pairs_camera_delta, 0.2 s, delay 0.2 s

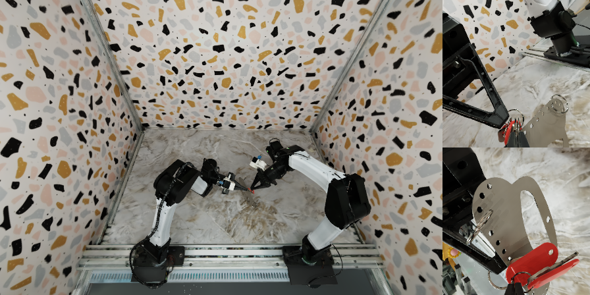R 143 177 815, -67 63 40, 69 31 66, 2. L 104 187 823, 93 31 -22, -34 94 -11, 2. Camera 874, 3 -64 -76

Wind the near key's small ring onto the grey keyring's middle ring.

R: position x=+1 y=+0 z=+1 rotation rx=+10.1 ry=+5.4 rz=+9.3 grip=-2 | L: position x=+5 y=-16 z=+1 rotation rx=+1.9 ry=-1.0 rz=-3.0 grip=-2
